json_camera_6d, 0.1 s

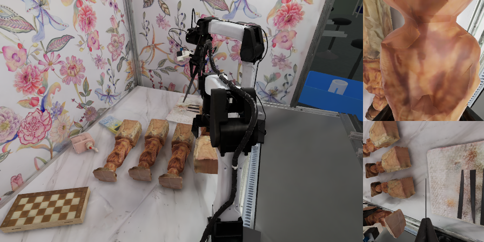R 56 -227 1043, -33 92 23, 39 -9 92, 2. L 102 67 814, 1 80 60, 99 7 -11, 77. Camera 675, -1 -80 -59
{"right": {"position": [0.056, -0.227, 1.043], "rotation": [-0.862, -0.389, 0.325, 0.388, -0.093, 0.917], "gripper": 0.002}, "left": {"position": [0.102, 0.067, 0.814], "rotation": [0.126, -0.599, 0.791, 0.992, 0.066, -0.108], "gripper": 0.077}}

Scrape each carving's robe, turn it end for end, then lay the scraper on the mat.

{"right": {"position": [0.056, -0.227, 1.042], "rotation": [-0.863, -0.388, 0.325, 0.387, -0.093, 0.917], "gripper": 0.000}, "left": {"position": [0.110, 0.086, 0.833], "rotation": [0.285, -0.567, 0.773, 0.958, 0.199, -0.207], "gripper": 0.036}}
